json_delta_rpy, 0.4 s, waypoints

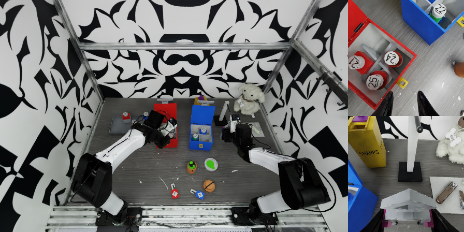R 409 -248 111, 85 4 -52, 6 -100 1, 57. L 328 103 131, 35 -38 -86, -76 -65 -2, 32. Camera -128 72 892, 63 -1 -78, -1 -100 1

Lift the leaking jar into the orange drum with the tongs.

{"right": {"position": {"x": 29.9, "y": -4.7, "z": 2.4}, "rotation": {"roll": 0.4, "pitch": -3.9, "yaw": 0.6}, "grip": 0.61}, "left": {"position": {"x": 0.4, "y": 0.0, "z": 0.1}, "rotation": {"roll": -0.1, "pitch": -0.1, "yaw": -0.1}, "grip": 0.35}}
